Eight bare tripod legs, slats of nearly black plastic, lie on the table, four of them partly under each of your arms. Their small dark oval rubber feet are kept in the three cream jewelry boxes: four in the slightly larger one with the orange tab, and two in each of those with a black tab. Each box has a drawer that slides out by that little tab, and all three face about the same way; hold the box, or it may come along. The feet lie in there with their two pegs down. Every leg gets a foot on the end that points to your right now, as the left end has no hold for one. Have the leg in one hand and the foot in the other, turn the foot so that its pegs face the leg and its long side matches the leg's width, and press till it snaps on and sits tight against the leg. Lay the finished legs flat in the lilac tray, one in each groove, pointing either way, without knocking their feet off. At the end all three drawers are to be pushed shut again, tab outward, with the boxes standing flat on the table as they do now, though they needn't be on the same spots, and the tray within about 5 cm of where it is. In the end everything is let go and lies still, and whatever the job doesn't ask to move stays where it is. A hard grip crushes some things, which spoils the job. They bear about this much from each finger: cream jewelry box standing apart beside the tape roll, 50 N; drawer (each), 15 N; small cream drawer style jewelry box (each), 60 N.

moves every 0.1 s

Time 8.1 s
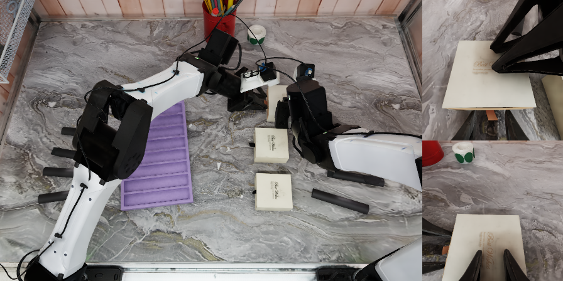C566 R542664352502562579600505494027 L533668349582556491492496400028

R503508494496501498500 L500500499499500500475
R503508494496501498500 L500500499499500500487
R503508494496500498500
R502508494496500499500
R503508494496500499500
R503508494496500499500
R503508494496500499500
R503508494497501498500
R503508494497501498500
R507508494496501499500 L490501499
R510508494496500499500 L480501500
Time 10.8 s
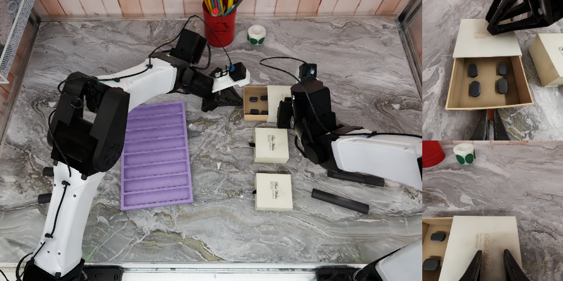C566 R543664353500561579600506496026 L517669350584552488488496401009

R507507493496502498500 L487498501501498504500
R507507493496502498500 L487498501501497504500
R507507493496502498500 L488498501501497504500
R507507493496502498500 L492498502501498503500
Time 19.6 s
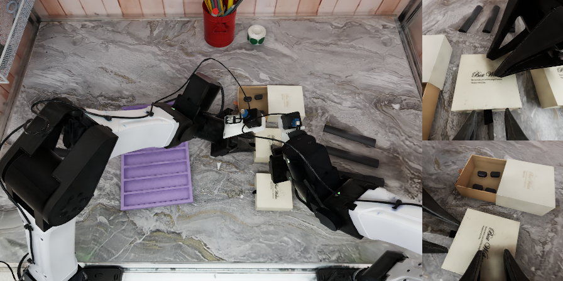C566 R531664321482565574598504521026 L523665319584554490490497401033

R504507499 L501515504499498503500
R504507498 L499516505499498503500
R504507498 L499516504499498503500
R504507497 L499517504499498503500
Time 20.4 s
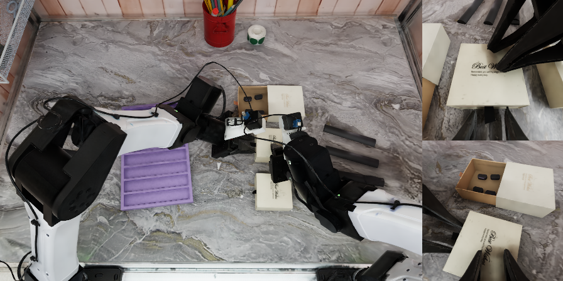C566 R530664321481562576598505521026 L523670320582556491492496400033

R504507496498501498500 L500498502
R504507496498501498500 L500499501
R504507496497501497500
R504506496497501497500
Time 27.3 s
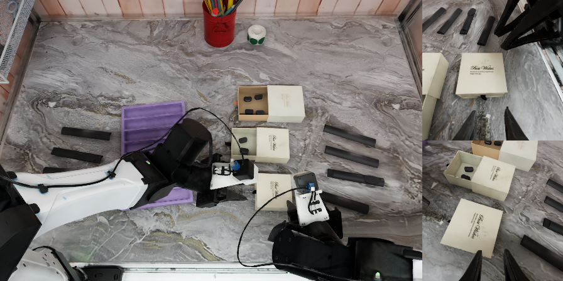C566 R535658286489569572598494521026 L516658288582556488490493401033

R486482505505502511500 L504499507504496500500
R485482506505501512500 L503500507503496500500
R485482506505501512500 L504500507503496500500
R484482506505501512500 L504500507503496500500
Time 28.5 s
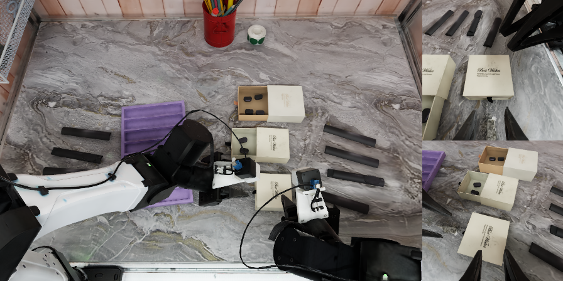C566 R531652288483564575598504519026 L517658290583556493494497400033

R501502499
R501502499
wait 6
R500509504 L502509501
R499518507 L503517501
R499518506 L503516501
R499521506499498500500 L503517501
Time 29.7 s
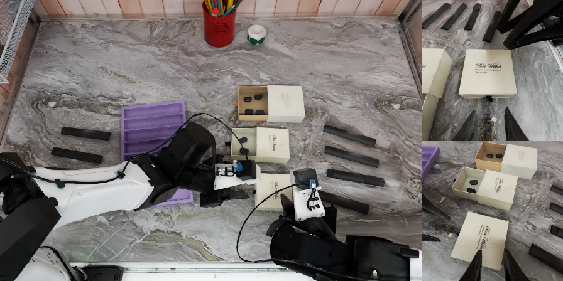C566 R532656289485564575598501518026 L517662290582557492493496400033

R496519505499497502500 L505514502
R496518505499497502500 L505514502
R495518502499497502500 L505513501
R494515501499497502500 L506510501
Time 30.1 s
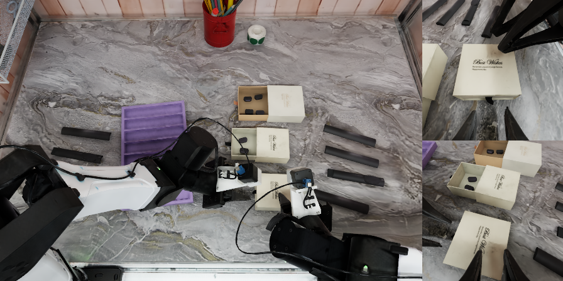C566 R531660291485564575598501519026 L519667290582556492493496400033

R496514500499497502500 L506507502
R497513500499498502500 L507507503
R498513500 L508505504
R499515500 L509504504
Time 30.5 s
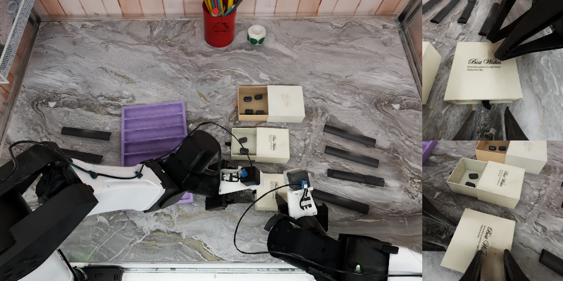C566 R531663291484564575598502520026 L520669289582556491492495400033

R499513499 L508501505
R499509499 L507498507
R500507499 L506497508
R501507498 L505497508
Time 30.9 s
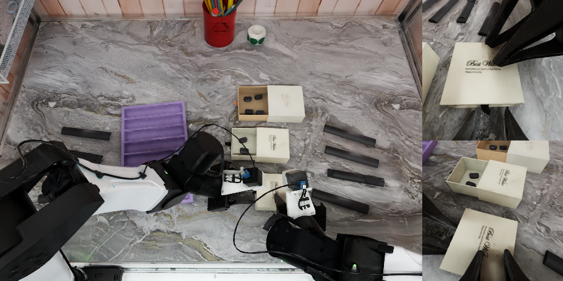C566 R530664291483563576598503520026 L521670289582556491492496400033

R502507498 L504498506
R502508498 L502499503
R502507498
R503507497498498499500
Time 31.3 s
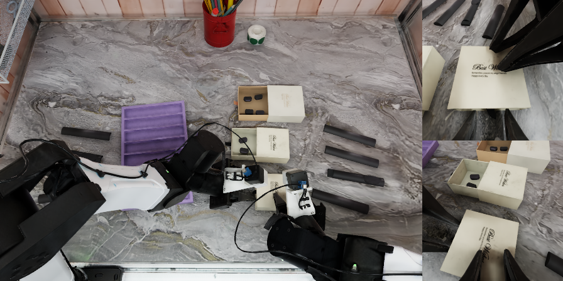C566 R530664292482562576598504520026 L522669290583556493493497400033

R503507497497499498500
R503507496497499498500
R503506497497499498500
R503505497498499498500
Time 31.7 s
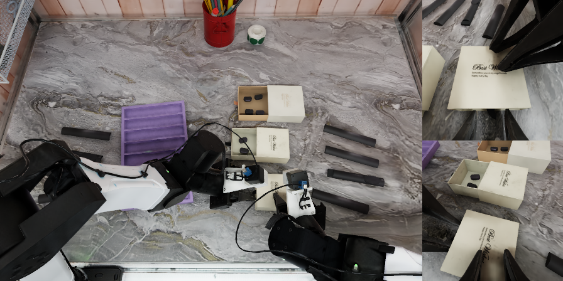C566 R530664292481562576598505520026 L522669290583556493494497400033

R503505497498499498500 L500500500499501500476
R503506497498500498500 L499500500499501501476
R503506497498500498500 L499501499499501501487
R504506497498500498500 L498501499
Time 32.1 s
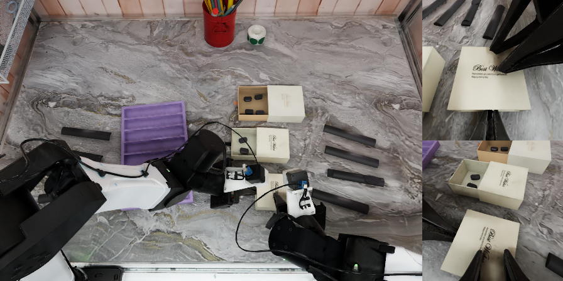C566 R530664292481562576598505520026 L523669291583556493493497400008

R503504497 L498501499
R503504497 L498501499
R503505497 L499501498
R503505497 L499501498
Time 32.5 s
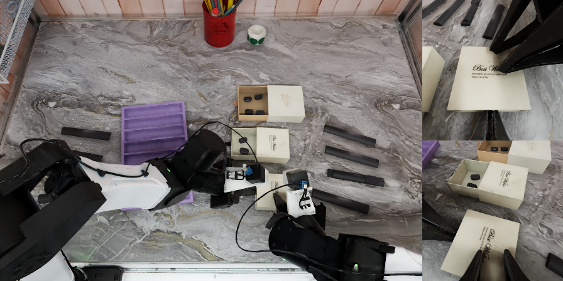C566 R530664292481562576598505520026 L523669291582556492493496400008

R503504497 L499501498
R503504497 L499501498
R503504497 L489501498
R503505497 L478501498
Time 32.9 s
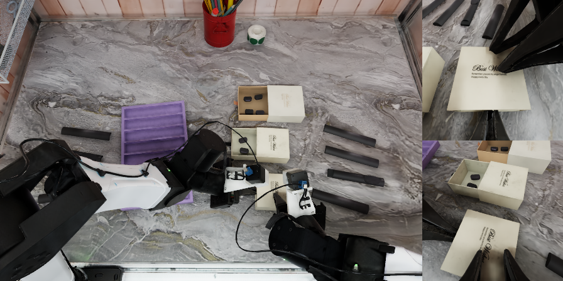C566 R530664292481562576598505520026 L522669291582556492492497400008

R503505497 L471502497
R503505498 L468502497
R503504498 L472501497
R503504497 L481501497
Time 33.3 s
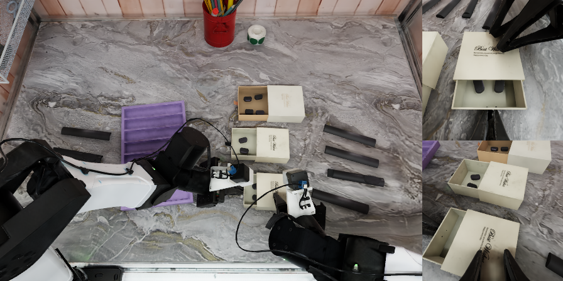C566 R530664292481562576598505520026 L515669291583556491492496400008

R503504497 L483501497
R503505497 L485500497
R503505497 L483500497
R503505497 L484500497
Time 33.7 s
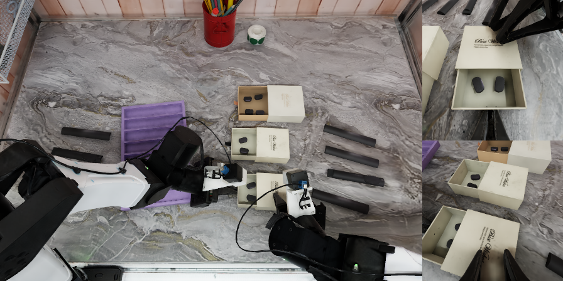C566 R530664292481562576598505520026 L511670291582556491492496400008

R503504498 L485500497
R503504498 L485500497
R503504498 L486500497
R503504497 L489500497
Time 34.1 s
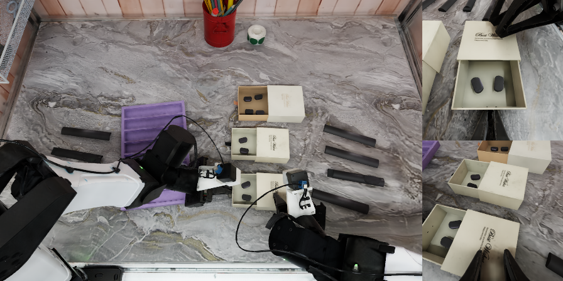C566 R530664292481562576598505520026 L509670291582556491492496400008

R503504497 L492499497
R503505497 L494499497
R503505497 L494499497
R503505498 L494499497
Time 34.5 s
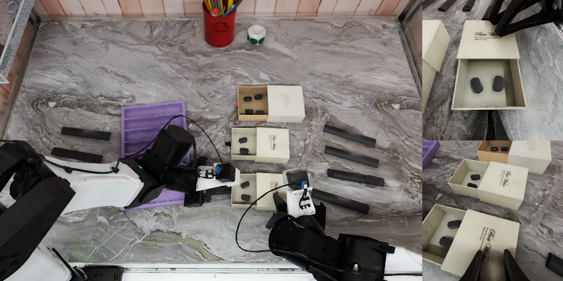C566 R530664292481562576598505520026 L508670291582556491491496400008

R503504498 L494500497
R503504497 L495500498
R503504497 L498499500
R503505497
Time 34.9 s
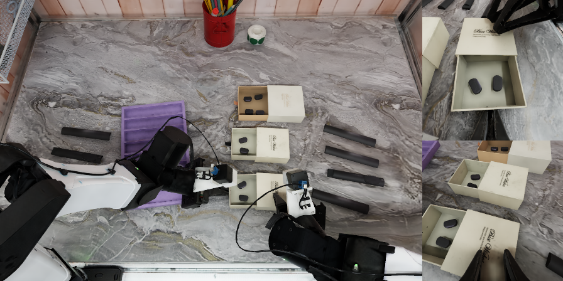C566 R530664292481562576598505520026 L507670290582556491492495400008

R503505498
R503504498
R503493497498500498495 L500499500501500499536
R503481497498500498495 L500499500501500499536
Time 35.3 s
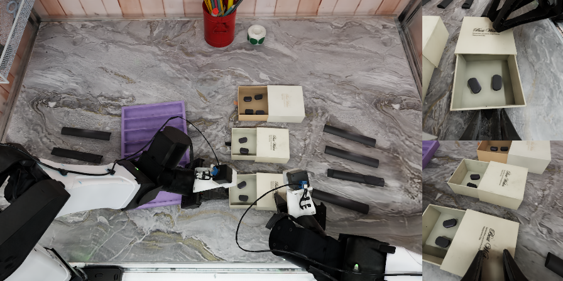C566 R530664292481562576598504520024 L507670290582556491492495400023

R502469498 L494491501501500499520
R500457501 L490481503
R495458514500496501500 L483469505
R494467525498491500500 L480465503500501501500
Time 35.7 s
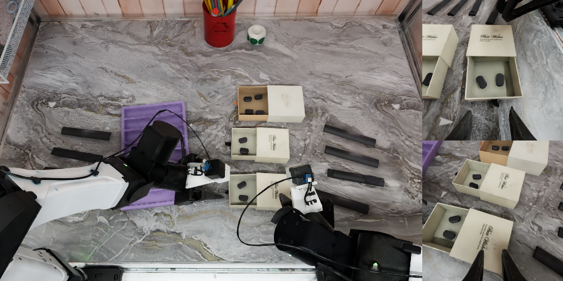C566 R532658291482569570597502522022 L502663292583555494494497400043

R496479523499491499500 L485477500499502502500
R488482525498484498500 L480488504498503508500
R480481530497478500500 L471500507497503513500
R480478532499482502500 L472502508498503513500
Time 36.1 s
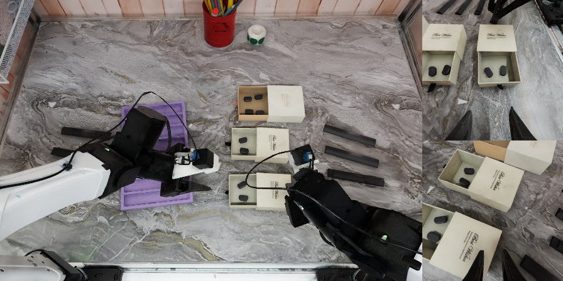C566 R535660295481577561596500529022 L497658295580559493494497400043

R476477534501479502500 L468503507499503513500
R474477535501475501500 L464504507499504514500
R478474537504479502500 L466504509500503513500
R479474541504479501500 L464504511501504515500
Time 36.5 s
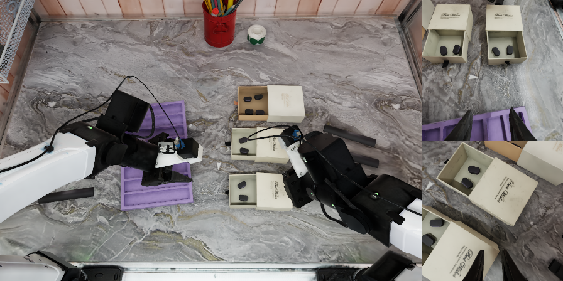C566 R534662301476585548590501544022 L486658299574567493494496400043

R480477540504477499500 L462507509500504517500
R482478538504480499500 L465509508499504516500
R486480538504480498500 L462511509498503517500
R487482538502479496500 L459512509497504518500
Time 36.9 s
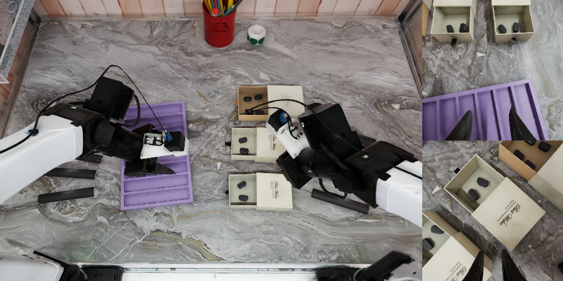C566 R530661308469588536579503561022 L475658304564576494492498400043

R490483536503481496500 L463510508498503516500
R490485537502480495500 L461509509498504517500
R492487536502479494500 L459509508497504518500
R493488534502482494500 L463509508497504516500
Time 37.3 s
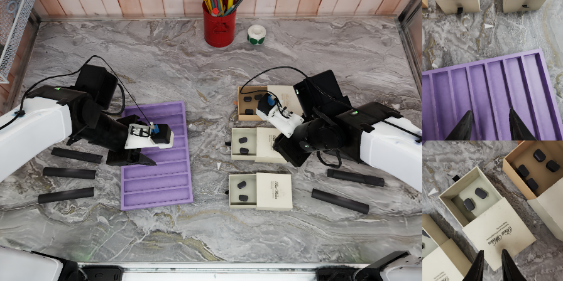C566 R529661316468591525567503574022 L464659310554584495492499400043

R494489535503481493500 L461509509497503516500
R495490535502480492500 L458509508497504517500
R496490534503482492500 L463509508497503516500
R497491535503481491500 L460508509497503517500
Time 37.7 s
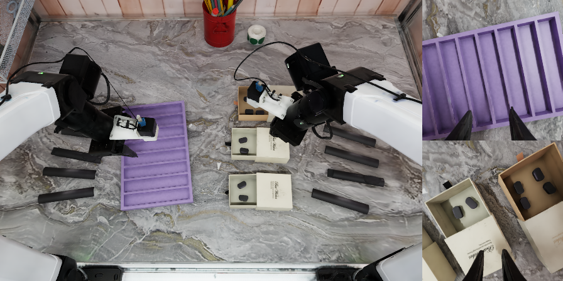C566 R528661324471594517554502584022 L453660315543590496491500400043

R499492533502480490500 L458508509497504517500
R499492532502482491500 L462508508496503516500
R501494533502482490500 L460508509497503517500
R503496531502481488500 L458508509496503518500
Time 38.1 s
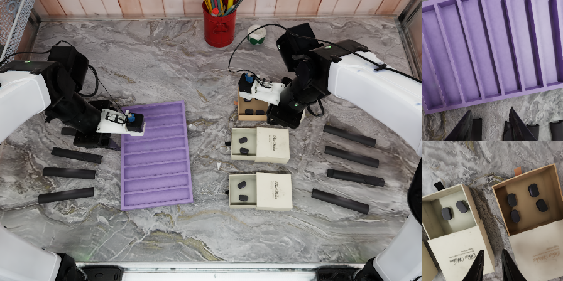C566 R527661331475596509538501592022 L442661319531595497490500401043

R503496529502483489500 L462507508496503516500
R504497532503483488500 L460507509496503516500
R505498531503483487500 L462507507496503515500
R505497532504483487500 L462507507496502514500
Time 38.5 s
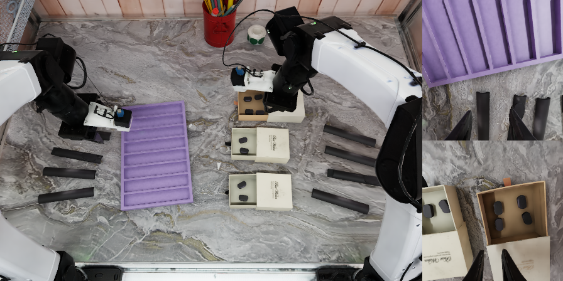C566 R527662337480598505525500597022 L432661323520598498489500401043

R506498523504487490500 L472506504496502511500
R506497518504489491500 L476506502496502510500
R505496517504490491500 L480506502495502509500
R503496521505491492500 L479506503495501509500
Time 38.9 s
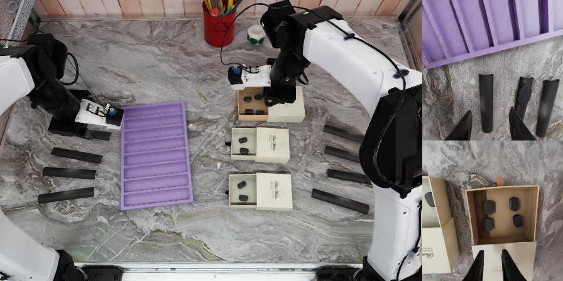C566 R529663342487599503513498599022 L424662326511599499488500401043

R503497520505492492500 L481506503496501508500
R504498516504493493500 L483506500496501508500
R503497516504494493500 L485505500496501507500
R503496516504494494500 L486505501496501507500
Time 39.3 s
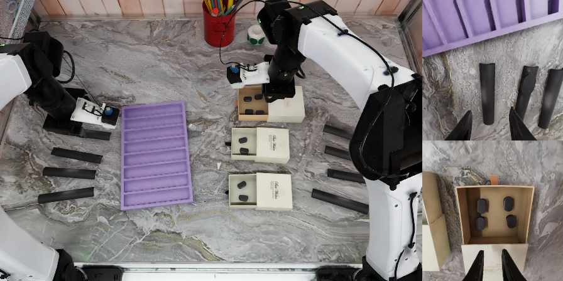C566 R529664345490599503507498600022 L421662327507600499487500401043

R502496516504494494500 L486505502496501506500
R503497515504494494500 L486506502496501506500
R503497512504495495500 L489506501496500505500
R503497510504497496500 L492506499496500504500
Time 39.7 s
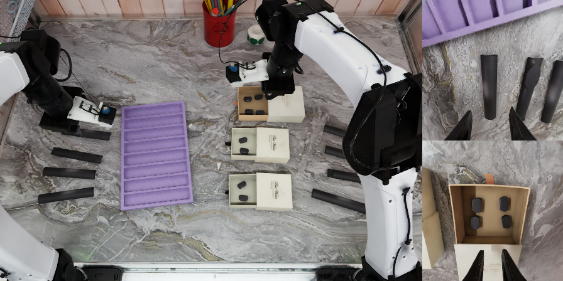C566 R530664347492600502503498600022 L418662328504600499487500401043

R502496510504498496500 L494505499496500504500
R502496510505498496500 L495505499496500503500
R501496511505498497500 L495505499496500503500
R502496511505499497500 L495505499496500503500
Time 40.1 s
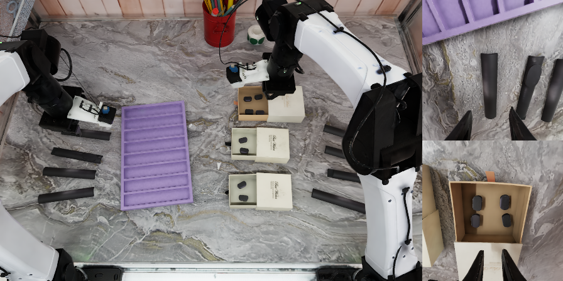C566 R531664347494600503502498600022 L417662329503600499487499401043

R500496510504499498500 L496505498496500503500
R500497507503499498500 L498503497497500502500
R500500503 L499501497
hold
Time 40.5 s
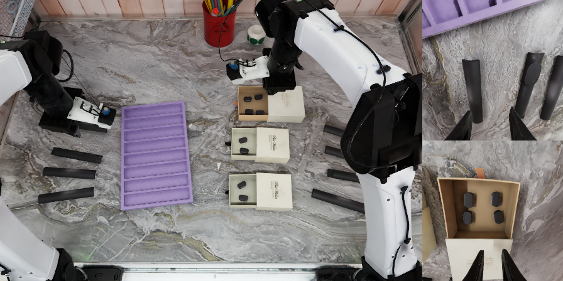C566 R531663350495600506502494600022 L416663328501600496487496401043

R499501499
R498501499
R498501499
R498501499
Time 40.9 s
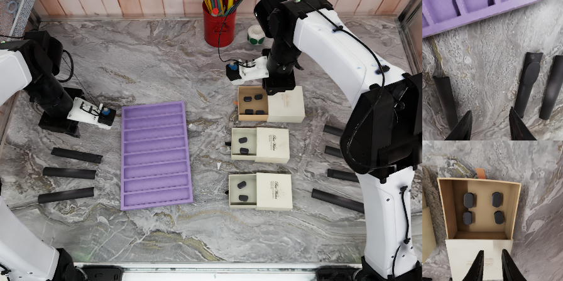C566 R531663349496600506501494600022 L416663328500600495487495401043

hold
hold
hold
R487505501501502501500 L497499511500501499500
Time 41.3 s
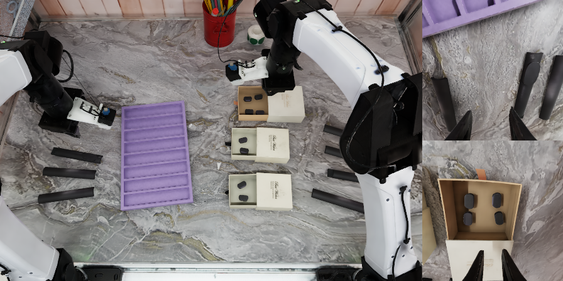C566 R531663349496600506501494600022 L416663328500600495487495401043

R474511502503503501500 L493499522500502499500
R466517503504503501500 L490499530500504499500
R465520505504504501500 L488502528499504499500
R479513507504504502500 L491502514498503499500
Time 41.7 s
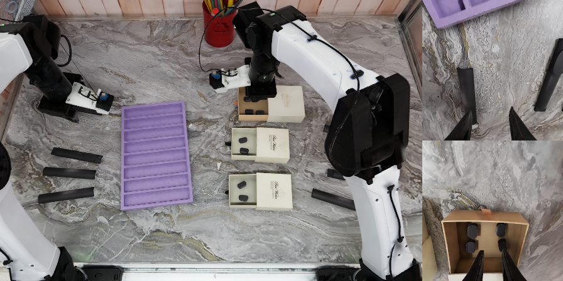C566 R521669348496600506500494600022 L414663339500600498484498401043

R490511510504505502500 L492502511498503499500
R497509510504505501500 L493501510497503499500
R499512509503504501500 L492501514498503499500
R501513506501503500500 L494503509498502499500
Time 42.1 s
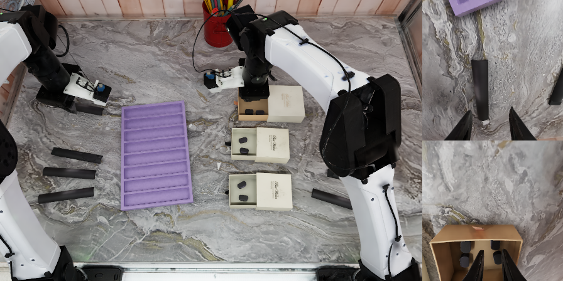C566 R518671350495599509501491600022 L412662344500600498482498402043

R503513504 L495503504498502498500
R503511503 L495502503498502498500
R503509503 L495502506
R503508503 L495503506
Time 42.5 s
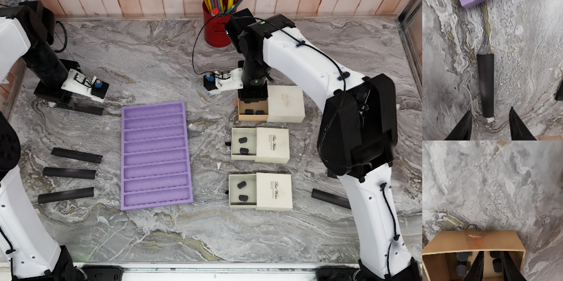C566 R518674350495599509501491600022 L410662347500600497480497402043

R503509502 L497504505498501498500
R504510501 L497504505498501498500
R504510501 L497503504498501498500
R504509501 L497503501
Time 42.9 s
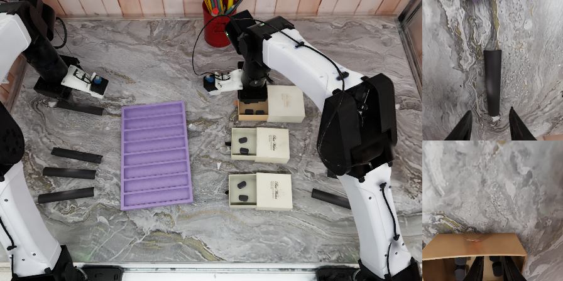C566 R518675351495599509501491600022 L410662349500600497479497402043

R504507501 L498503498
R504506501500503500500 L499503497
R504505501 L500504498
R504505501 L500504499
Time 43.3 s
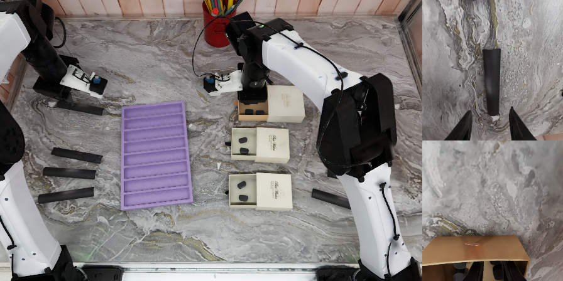C566 R518676351495599509502491600022 L409662349500600496479496402043

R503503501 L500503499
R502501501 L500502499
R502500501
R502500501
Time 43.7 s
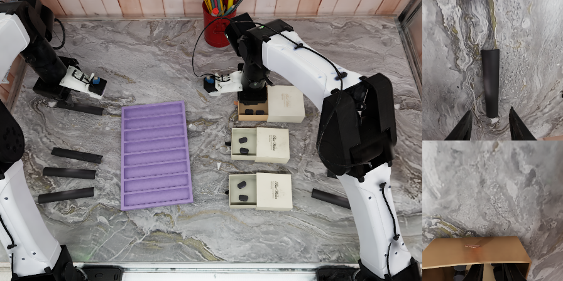C566 R518677350495599509503491600022 L409663349501600495479496402043

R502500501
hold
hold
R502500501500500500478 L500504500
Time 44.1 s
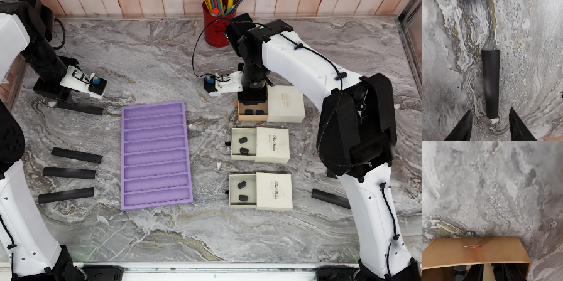C566 R518677350495599509503491600017 L409663349501600495479496402043

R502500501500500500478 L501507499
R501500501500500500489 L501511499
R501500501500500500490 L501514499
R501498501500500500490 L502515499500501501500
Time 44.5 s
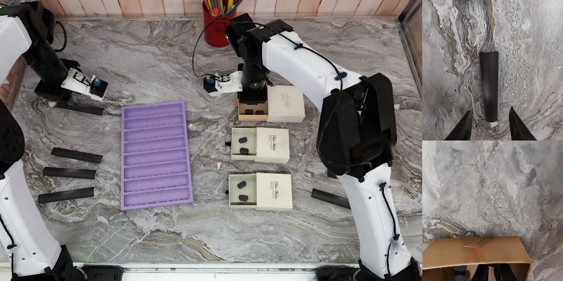C566 R518677350495599509503491600011 L409665348502600495479495402043

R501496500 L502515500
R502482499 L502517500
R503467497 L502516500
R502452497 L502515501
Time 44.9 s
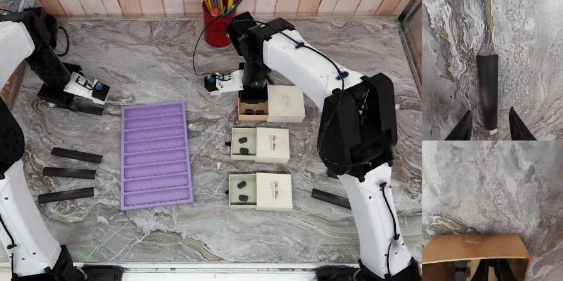C566 R519675351495600508504492600011 L409668348502600495479495402043

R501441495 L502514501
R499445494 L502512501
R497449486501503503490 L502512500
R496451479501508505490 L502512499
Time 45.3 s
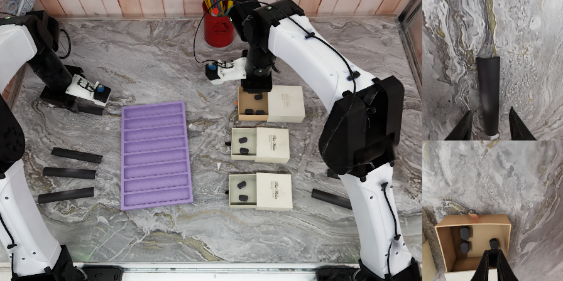C566 R519665351495599509505491599011 L409670348501600496479496402043

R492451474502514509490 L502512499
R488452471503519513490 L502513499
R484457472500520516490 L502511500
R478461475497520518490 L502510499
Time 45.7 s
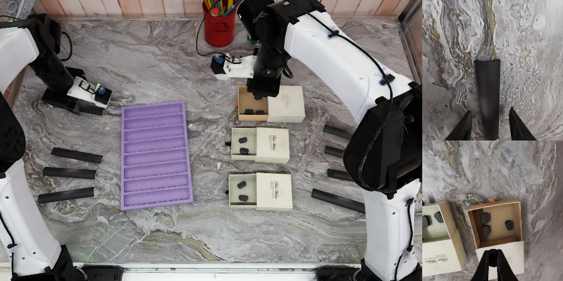C566 R520654343490599510525493596011 L409672348501600496479496402043

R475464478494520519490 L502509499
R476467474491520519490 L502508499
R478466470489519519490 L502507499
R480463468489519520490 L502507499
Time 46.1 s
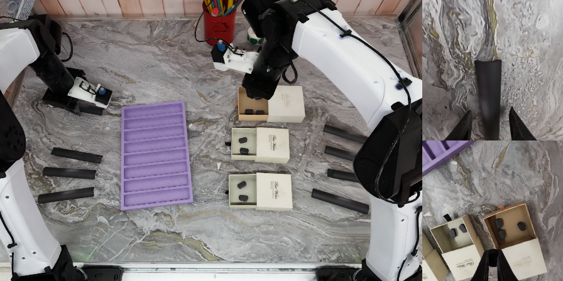C566 R514649339478597506545505589011 L409673348501600496479496402043

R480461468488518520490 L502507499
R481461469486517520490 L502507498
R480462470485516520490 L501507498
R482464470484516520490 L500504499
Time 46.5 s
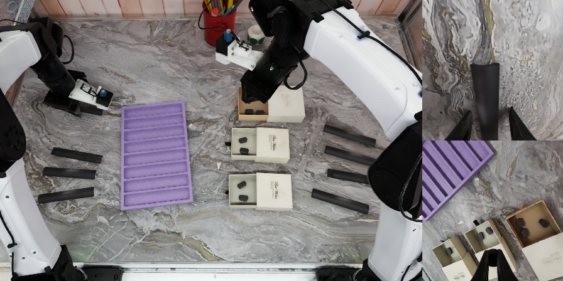C566 R510641332464593499558524578011 L409674348502600495479496402043

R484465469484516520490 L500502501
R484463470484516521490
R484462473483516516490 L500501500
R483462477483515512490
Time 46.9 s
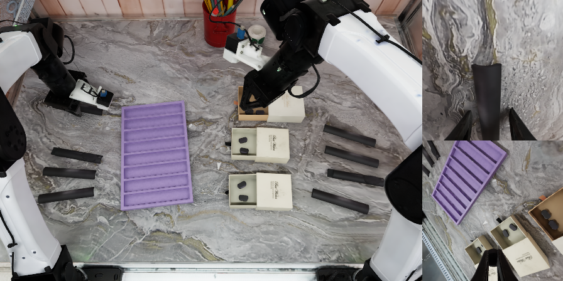C566 R507635326451587491566543561011 L409675348501600496479496402043

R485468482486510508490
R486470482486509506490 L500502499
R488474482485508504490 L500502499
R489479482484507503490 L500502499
